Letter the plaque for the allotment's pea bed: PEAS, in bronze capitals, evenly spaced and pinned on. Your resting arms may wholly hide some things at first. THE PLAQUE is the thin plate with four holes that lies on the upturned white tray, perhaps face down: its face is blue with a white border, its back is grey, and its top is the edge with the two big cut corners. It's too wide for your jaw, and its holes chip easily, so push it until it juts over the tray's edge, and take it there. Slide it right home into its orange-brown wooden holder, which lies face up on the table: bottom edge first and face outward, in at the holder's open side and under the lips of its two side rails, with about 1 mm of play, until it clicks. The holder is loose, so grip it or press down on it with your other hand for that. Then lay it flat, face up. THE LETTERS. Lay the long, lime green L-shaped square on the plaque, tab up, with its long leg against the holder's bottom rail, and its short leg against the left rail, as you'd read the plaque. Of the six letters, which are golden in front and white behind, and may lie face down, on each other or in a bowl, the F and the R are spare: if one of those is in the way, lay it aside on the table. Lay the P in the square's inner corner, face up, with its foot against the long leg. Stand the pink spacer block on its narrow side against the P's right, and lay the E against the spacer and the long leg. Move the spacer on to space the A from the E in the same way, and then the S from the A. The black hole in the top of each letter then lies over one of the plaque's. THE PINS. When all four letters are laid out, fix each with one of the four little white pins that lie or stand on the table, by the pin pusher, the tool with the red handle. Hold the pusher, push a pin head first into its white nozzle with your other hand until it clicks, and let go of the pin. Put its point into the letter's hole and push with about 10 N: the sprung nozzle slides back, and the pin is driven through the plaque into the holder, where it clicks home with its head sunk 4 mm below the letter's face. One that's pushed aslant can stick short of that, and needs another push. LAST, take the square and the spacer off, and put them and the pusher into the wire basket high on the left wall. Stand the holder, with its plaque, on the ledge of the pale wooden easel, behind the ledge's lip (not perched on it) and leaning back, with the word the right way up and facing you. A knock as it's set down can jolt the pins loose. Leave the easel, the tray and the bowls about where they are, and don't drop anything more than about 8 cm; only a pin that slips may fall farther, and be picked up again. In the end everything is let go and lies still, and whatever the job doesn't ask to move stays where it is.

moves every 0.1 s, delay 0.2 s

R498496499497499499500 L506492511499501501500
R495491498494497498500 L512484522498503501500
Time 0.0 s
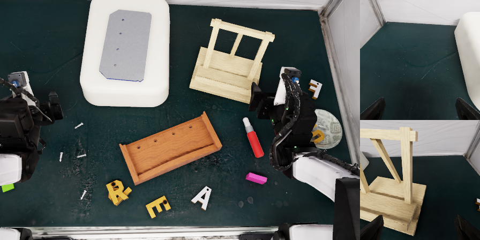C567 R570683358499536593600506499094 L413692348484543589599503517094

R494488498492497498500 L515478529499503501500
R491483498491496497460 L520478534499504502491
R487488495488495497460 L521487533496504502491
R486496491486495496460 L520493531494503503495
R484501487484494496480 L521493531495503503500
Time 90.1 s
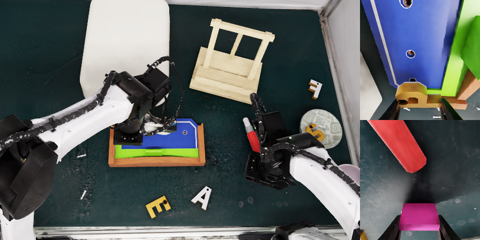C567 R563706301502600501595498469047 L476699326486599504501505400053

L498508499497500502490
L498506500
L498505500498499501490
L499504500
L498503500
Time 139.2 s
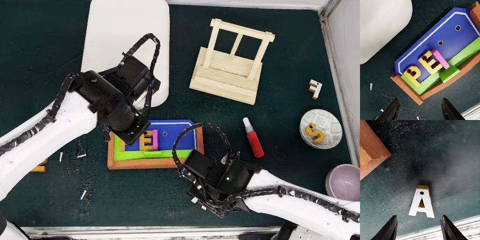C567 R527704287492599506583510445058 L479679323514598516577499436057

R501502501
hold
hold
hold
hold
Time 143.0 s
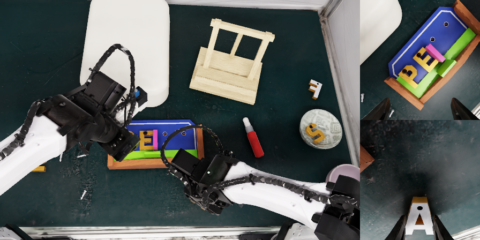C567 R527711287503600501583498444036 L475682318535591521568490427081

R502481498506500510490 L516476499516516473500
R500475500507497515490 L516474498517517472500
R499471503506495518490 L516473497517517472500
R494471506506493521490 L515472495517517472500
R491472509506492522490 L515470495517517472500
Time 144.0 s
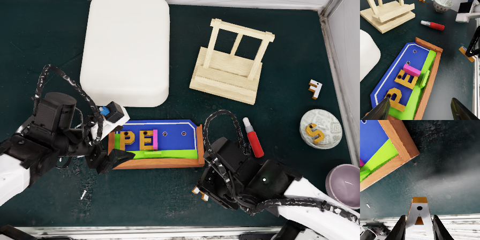C567 R525692291465593512580536452036 L478679313580555523538482409081

R475470515511487528490 L513461490519517473500
R474468515512487529490 L513460490519517474500
R473467516512487530490 L512462490517516475500
R472465516513487530490 L512464489516515477500
R472464516514487530490 L512463489515514478500
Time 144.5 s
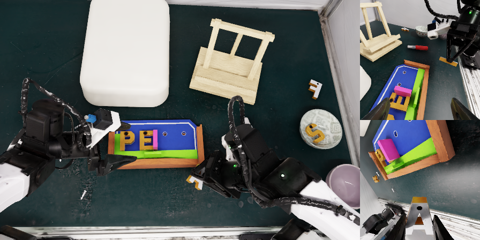C567 R520684296440579513570560461036 L482672311594529517521488403081

R472463516514487531490 L513461489515513480500
R472464516514487531490 L513460489515513481500
R473464515514487531490 L510466489513510486500
R473462515515487531490 L505474489511508490500
R474461514515488530490 L502480489509505493500
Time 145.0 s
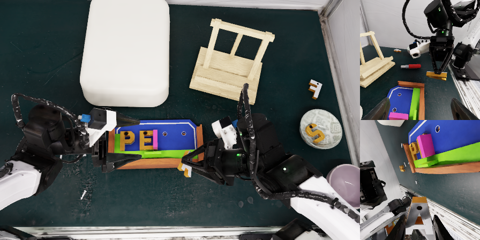C567 R513677302418557511552581472036 L486665311599507508509494401081

R476461512515489529490 L501486490507505495500
R478462509515490528490 L500491491505504497500
R480464506514491526490 L500493491504504498500
R486468504513493521490 L500495493503503499500
R488469501513493519490 L500496495502502499500
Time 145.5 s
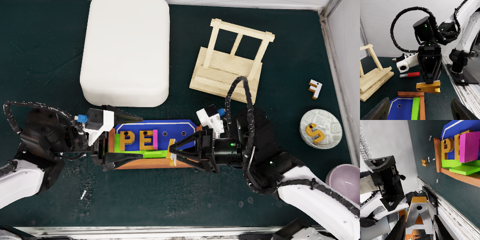C567 R504671306405532506530593481036 L487661310600501505505500400081

R489470500513494517490 L500496497
R489475499512494516490 L500497498
R490478497511494515490 L500498499
R490479495510494514490
R490479494511494514490
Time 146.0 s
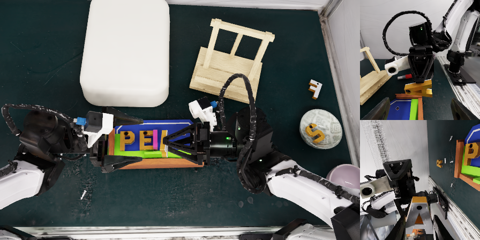C567 R500667309401516504516598487036 L487660308600500503503502400081

R492480493510495513490
R496481493509496510490
R499482492509497508490
R500483492508497506490
R500486492507497505490
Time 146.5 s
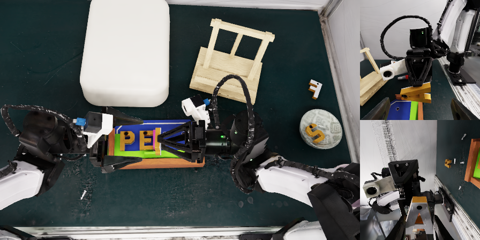C567 R497665310400507501507599490036 L487659308600500502502503400081

R500488492507497505490
R500488493507497505490
R500490495506498504490
R500492498504499503490
R500495499
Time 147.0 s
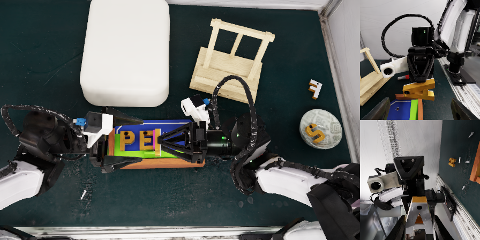C567 R497663308400504499504600494036 L487659308600500502502503400081

R500498500
hold
hold
hold
hold
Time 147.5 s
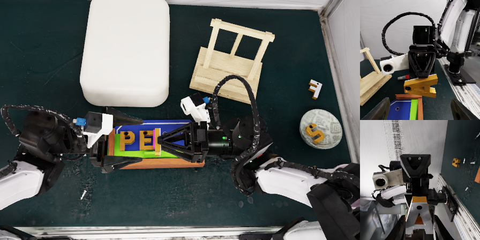C567 R497661308400501498501600497036 L487659308600500502502503400081

L506500500500499500500
L511499501500498500500
L511499502
L510499505500496501500
L509498507500496500500
L510497507501497500500
L507496508502497500500
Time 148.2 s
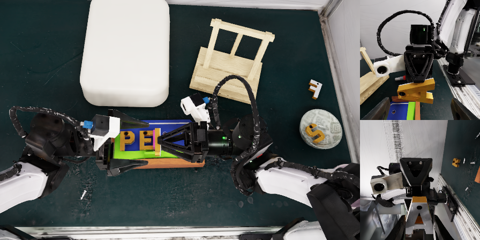C567 R497661308400501498501600497036 L491660307600500502502501400081

L508496509502497500500
L509496509501497500500
L511496508
L509497508
L506499509
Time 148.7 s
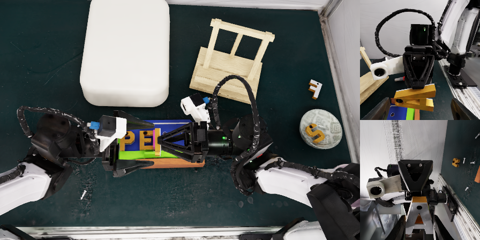C567 R497661308400501498501600497036 L494660306600501503503501400081

L504500509
L503499509
L503498508
L503498507
L502499506
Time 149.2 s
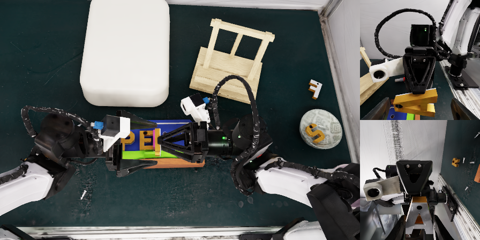C567 R497661308400502498502600496036 L495660307600501504504501400081

L501500503
hold
hold
hold
hold
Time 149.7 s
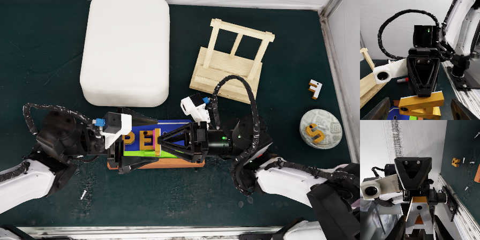C567 R497661308400502498502600496036 L495659309600501505505502400081

L500500500500501500460
L500500500500501500460
L500500500500500500460
L500500500500500500460
L500500500500500500460
L500500500500500500460
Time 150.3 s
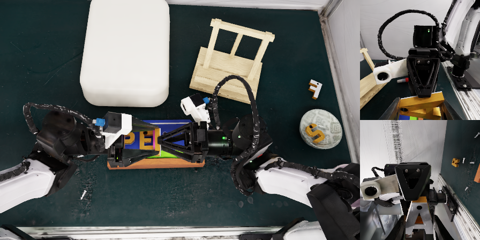C567 R497661308400502498502600496036 L496659309600501505505502400053

hold
hold
R500500500501500500526
R500500500501500500526
R500500500501500500523
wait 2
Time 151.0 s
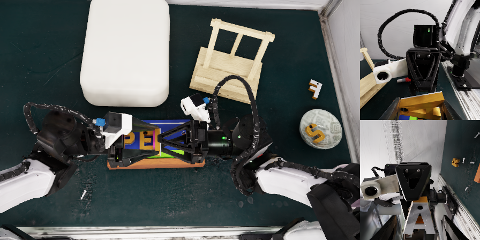C567 R497661308400502498502600496060 L496659309600501505505502400053

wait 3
R512500501 L492500500
R524500503500501500500 L484501501500501499490
R523496502501500497500 L485501499
R517491502501499495500 L489500497
R510490500501497493500 L496497493500502502490
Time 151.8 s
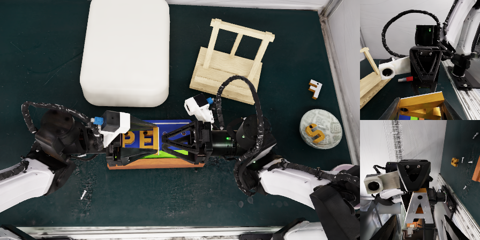C567 R500661308400502499502600497060 L494659310600501506506502400053

R509492503500497491500 L497492493500502505490
R512498506499498490500 L499489494500502508490
R514502505498498490500 L501488497500502510490
R515504504498498490489 L502496498498501513490
R516504503498497490489 L501505499496500515490
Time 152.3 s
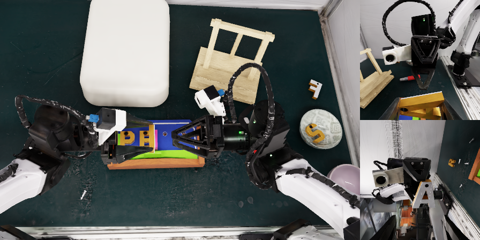C567 R505656309400509498509600503060 L493655310600504506506504400053

R517503502498497491494 L502510499495500518490
R518503501499497491500 L502511501496499519490
R519504499498497491500 L503513502497499522490
R519503498498497492500 L503517502497499524490
R520504498498496492500 L504524504496498527490
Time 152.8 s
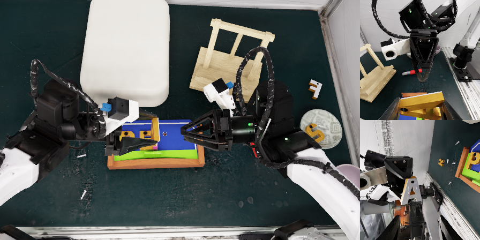C567 R510656312402521497520598505050 L495652312598521506505505400053

R521507498497496492500 L503530505496498529490
R523508499497496491500 L502534505495497530490
R525507498497496491500 L501533505496497530490
R529507498498496490500 L500533506497497530490
R533509498498496488500 L500533506498498529490
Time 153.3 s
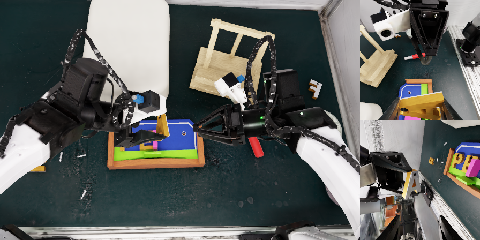C567 R517656314405531495531595510050 L499656316587549507505506400053

R539512498498496485500 L499533506498497528490
R544513497498495483500 L498532506498497527490
R536511495497495486500 L495526503498498522490
R537511494497494486500 L495523503498498520490
R539511495497494485500 L495523503498498519490
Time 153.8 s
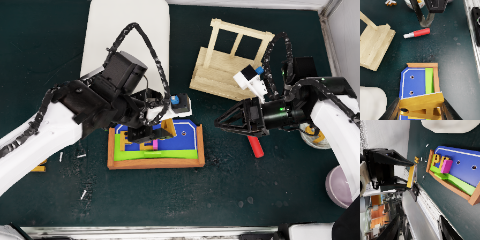C567 R530659318412547496546588516050 L503666320567574508504507400053

R542511498497495485500 L498522503498498519490
R544512499497495484500 L498525503498498519490
R544514498496495484500 L497526503498498520490
R544514498496495484500 L496526503498497519490
R545515498496495484500 L496527502498497520490
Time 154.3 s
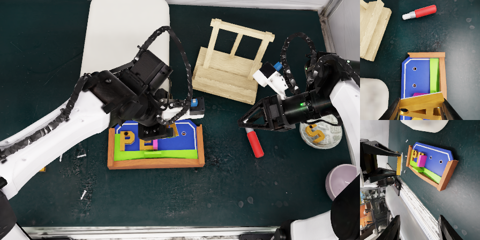C567 R545663321423563495561576523050 L505673323549587508504507400053

R545515498496495484500 L495528501498497520490
R545515499496496485500 L495528501498497520490
R545516499497496485500 L493532501497496520490
R546517499497496484500 L491534500497496520490
R544517500497496485500 L491535500498496520490
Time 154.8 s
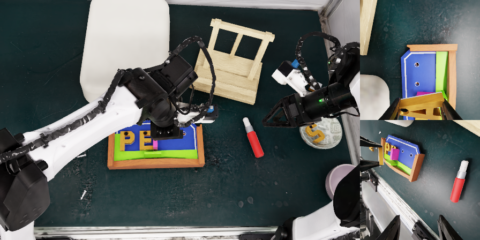C567 R560668325437577496573561529050 L507681325531595509502509400053

R545518503498496484500 L490525497498496515490
R546519504499496484500 L490513496498497510490
R545519504499496484500 L490504496498497506490
R546520505499496484500 L492501497498497504490
R546521506500497484500 L493502497498497503490
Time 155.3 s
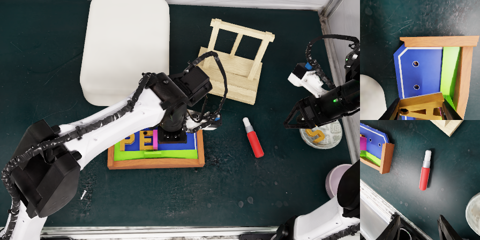C567 R578675327456590496583542536050 L507692327512599509501509400053

R544521506500497485500 L493503496497497503490
R542521505500497484500 L494503496497498503490
R538522504499497485500 L495503497498498502490
R533522502498498487500 L498502498
R527522499497499490500 L499502499
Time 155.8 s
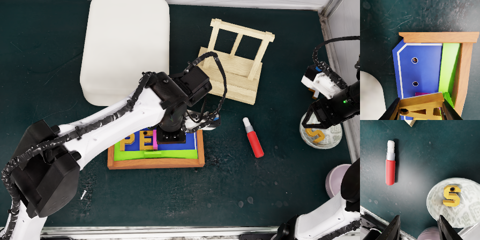C567 R593682332477597501588521542050 L506692326510599508503507400053

R522522497497499492500 L499502500
R517521496497499493500 L499502500
R514520495496500493500
R512517495497500494500
R510515496497501495500
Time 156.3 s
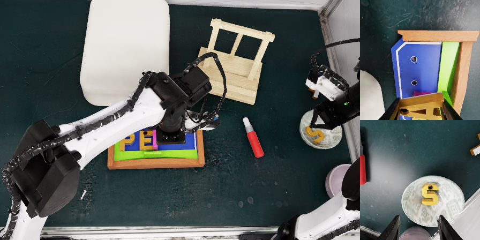C567 R601687334491599504588506547050 L506692326509599507504507400053

R508514496497500496500
R508512495497500496500
R507512494497500496500
R505510493497501498500
R503507493496502499500
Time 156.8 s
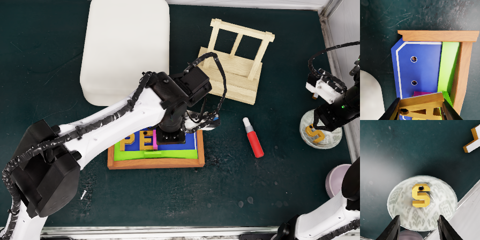C567 R605691335499600506588498548050 L506692326509599507504507400053

R501504494497502500500
R500503493496502501500
R499503493496502501500
R499503492496502502500
R499503492496502502500
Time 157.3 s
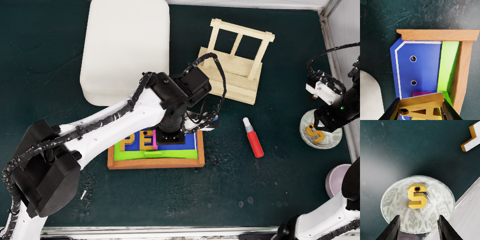C567 R606693335501600506588496548050 L505692325509599507504506400053

R498503493496501502500
R498503494497501501500
R499503496
R500503498
R499503499
R499503499
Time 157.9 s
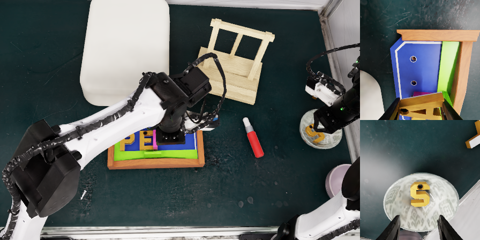C567 R606693334501600504588498548050 L505692325509599507504507400053

hold
hold
hold
hold
hold
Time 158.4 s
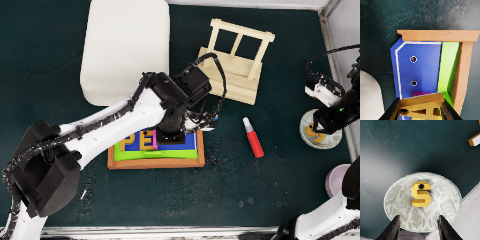C567 R606693333500600503588498547050 L505692325509599507504507400053

R503506500498500504500 L501506501499501501490
R506512499496500508500 L501512502498502502490
R505517501497500507500 L500518502497502503490
R504515504500500505500 L501520502497501504490
R500505507503498503500 L502511502
R499506507504498502500 L502508503499500501490
R499510505503498502500 L503505504500500501490
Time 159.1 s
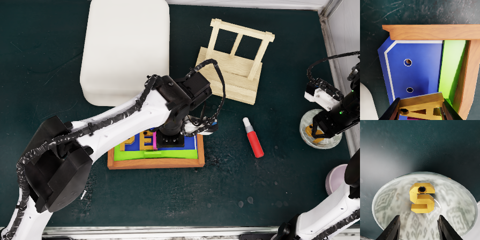C567 R607700332495600496589506545050 L505700325504600502503502400053

R499513504503498502500 L503506504499500501490
R500510505503498501500 L503505504
R501504506503498501500 L502503503
R501501507503498501500 L501501503500500500490
R500500506503498501500 L501502503
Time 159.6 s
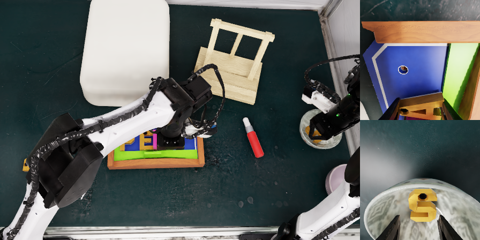C567 R607703332494600497589507545050 L505704325501600500503500400053

R500499506503498501500 L500501503
R500499505503498501500 L500501502
R500499504 L499500500499500501490
R500499503 L498500499
R501499502 L498501497
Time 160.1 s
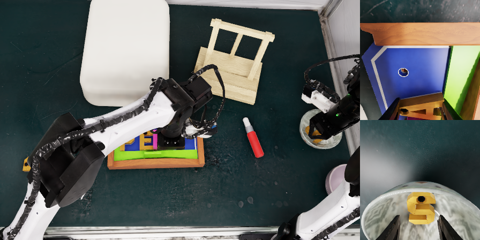C567 R607704333494600498588506547050 L505705325502600500503500400053

R501499501 L497501496
L497501496
L496501497
L496501497
L496501497
L496501497
L496501497
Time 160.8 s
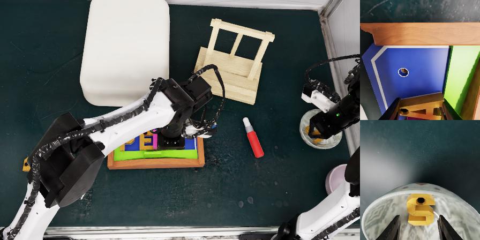C567 R607703333493600499588506547050 L505705325502600500503500400053

L497501497
L498501498
L498501498
L498501498
L498501498
L498501498
L498501498
L498501498
L498501498
L498501499
L498501499
R500503501 L497501497499500502490
R499507502 L497500495
R499511502 L497500495
R499514501 L497500497
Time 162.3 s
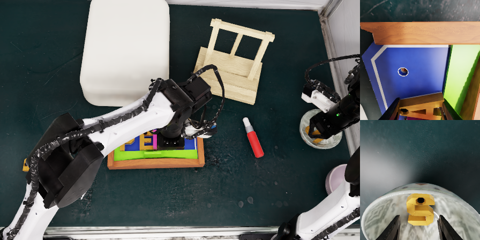C567 R607703333493600499588506547050 L505705325502600500503500400053

R498514498 L498500497
R497512496 L499500498
R496510495 L499500498
R496509494 L499500497
R496509494497500501500 L499500498
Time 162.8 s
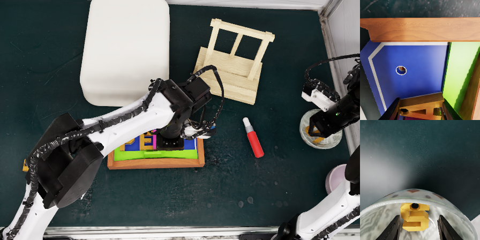C567 R608705335494600502588504547050 L504705324502600500503500400053

R495509494497500501500 L499500498
R496508494497500501460 L499500498
R497505496498500500460 L499500498
R499502499499500500464 L499500498
R499502499499500500464 L499500498
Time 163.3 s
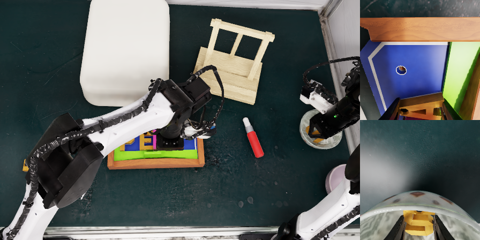C567 R607707334494600500588506547037 L504705324501600500503500400053

R500502499499500500464 L499500498
R500501499
R500501499
R500501499
R500501499
R499497498
R499493498
R499488498
R499483498
R499477498
R500472499
R501470502
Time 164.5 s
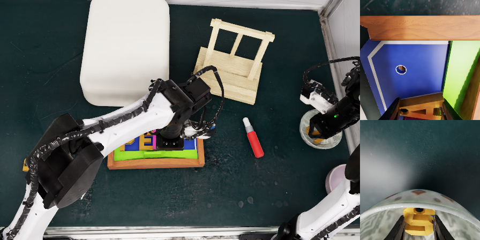C567 R607706333493600498588507547037 L504705324501600500503500400053

R501473503
R501474503503499499490
R501474503503499498490
R501472504504499498490
R501471505505499498490
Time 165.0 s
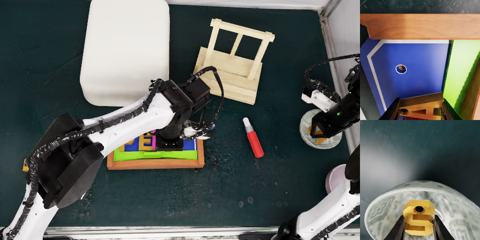C567 R606703332492600495588509547037 L504705324500600500503500400053

R501470505505499498490
R501470505505499498490
R501472505506499498490
R501474505506499498490
R501476504505499498490
